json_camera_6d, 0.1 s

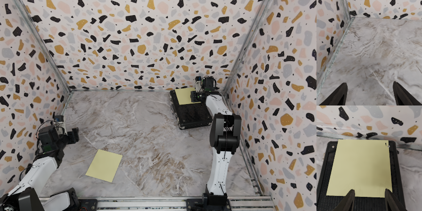R 233 -61 1045, -15 -8 99, 98 -11 14, 44. L -459 129 858, -14 -32 94, 99 -10 11, 70. Camera 887, 2 -64 -77
{"right": {"position": [0.233, -0.061, 1.045], "rotation": [-0.101, -0.991, -0.093, 0.984, -0.113, 0.141], "gripper": 0.044}, "left": {"position": [-0.459, 0.129, 0.858], "rotation": [-0.055, -0.942, -0.332, 0.989, -0.098, 0.114], "gripper": 0.070}}

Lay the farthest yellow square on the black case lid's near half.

{"right": {"position": [0.231, -0.074, 1.029], "rotation": [-0.095, -0.987, -0.128, 0.985, -0.112, 0.129], "gripper": 0.044}, "left": {"position": [-0.459, 0.129, 0.858], "rotation": [-0.056, -0.942, -0.332, 0.989, -0.099, 0.114], "gripper": 0.070}}
